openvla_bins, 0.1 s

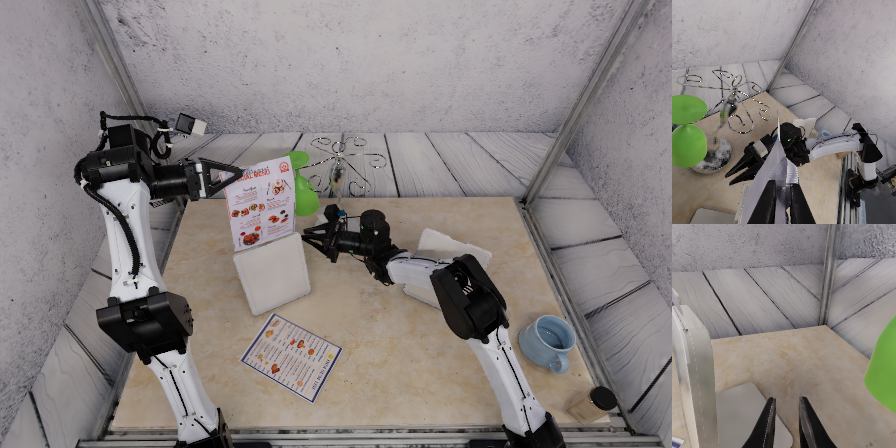R -74 28 962, -97 -16 21, 26 -72 64, 18. L -195 -97 713, 90 -18 39, 42 27 -87, 8. Camera 903, 0 -66 -75

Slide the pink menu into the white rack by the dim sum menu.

128 128 128 128 128 128 46 128 128 128 128 128 128 0
